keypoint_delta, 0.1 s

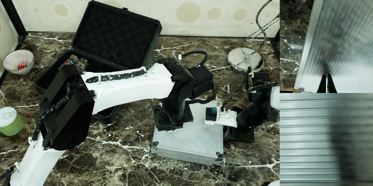R 275 696 361, -28 96 6, 22 1 98, 35. L 91 641 357, 5 100 3, 99 -6 16, 4. Camera 719, 0 79 61, 100 0 0

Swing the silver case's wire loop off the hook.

R501499498496499497497498506 L504530502490501497498499498
